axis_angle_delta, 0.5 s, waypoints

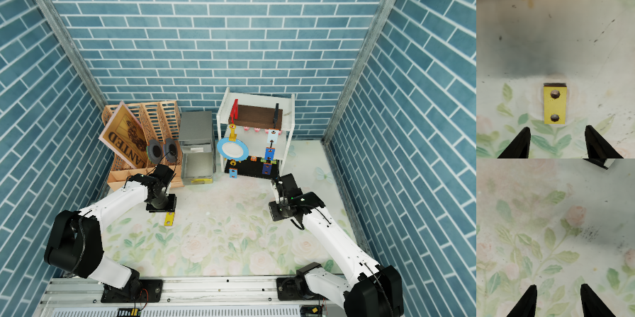R 243 -221 136, 40 10 -91, 25 -97 0, 45. L 281 224 75, 14 2 -99, 1 -100 -2, 55. Camera -128 -60 894, 64 -1 -77, -1 -100 1

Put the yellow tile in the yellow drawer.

right position: 0.0 0.0 0.0; gripper: 4.4
left position: -1.4 0.6 -0.8; rotation: -0.13 0.97 -0.22 8.7; gripper: 5.4
